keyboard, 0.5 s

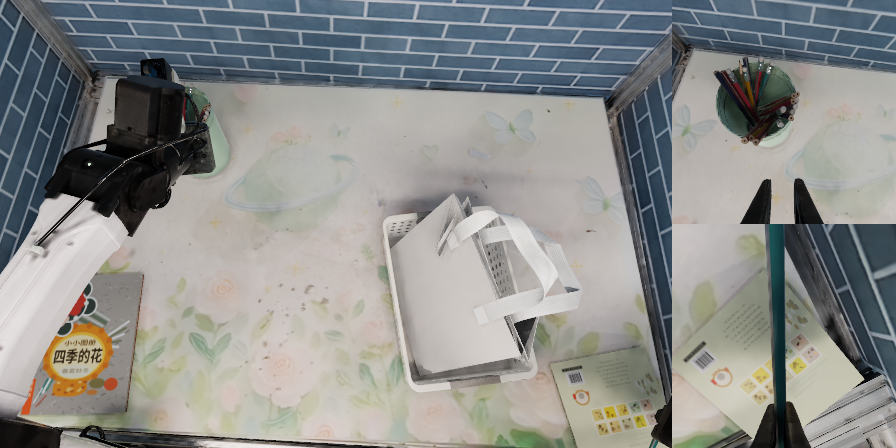R 497 696 -51, 15 97 20, 86 -3 -51, 5. L -222 573 349, -6 73 68, 100 -1 10, 16. Camera 796, 1 94 34, 100 -1 0

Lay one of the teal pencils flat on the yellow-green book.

R> d2 f10 s10 k1 e2 j1 x5 L> x1
